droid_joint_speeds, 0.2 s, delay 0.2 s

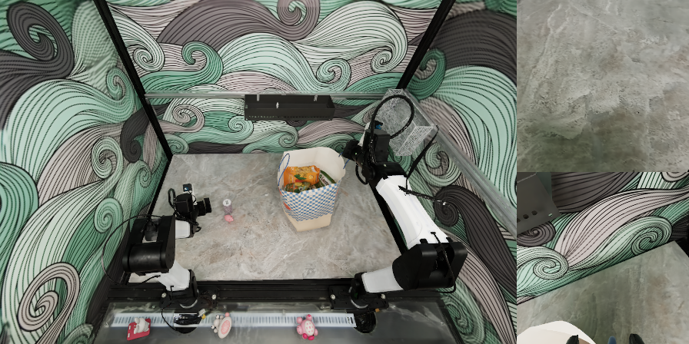R joints 3 82 81 -23 8 22, 445 -302 349, 91 -10 -41, -23 -93 -29, 31. L joints 6 90 25 31 -1 -4, 375 341 65, 83 9 -55, 15 -99 6, 95. Camera -153 60 887, 65 0 -76, 0 -100 0

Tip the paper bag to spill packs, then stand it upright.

[0.00, 0.00, -0.01, 0.00, 0.01, 0.00, 0.68, 0.00, 0.00, 0.00, 0.00, 0.00, 0.00, 0.01]
